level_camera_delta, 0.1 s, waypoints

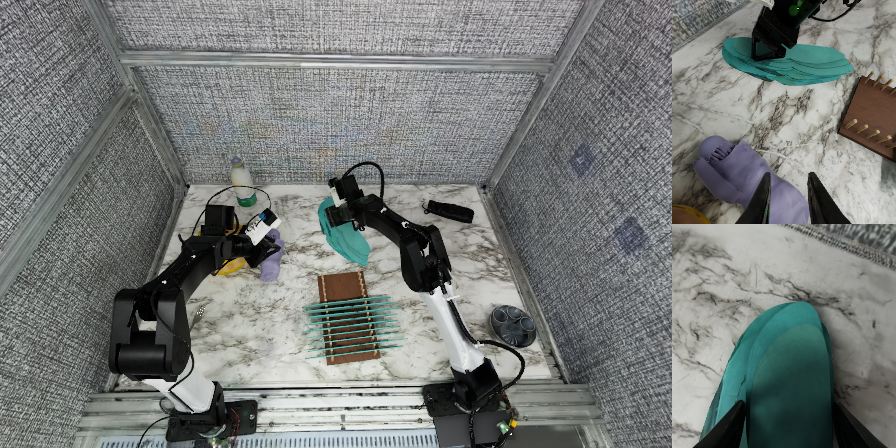R 28 867 714, -28 79 54, 89 1 46, 65. L -156 760 509, 62 63 47, 61 -1 -80, 25. Camera 896, 2 79 61, 100 -3 0

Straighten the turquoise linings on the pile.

R500500500499500500496 L500501500500500500500
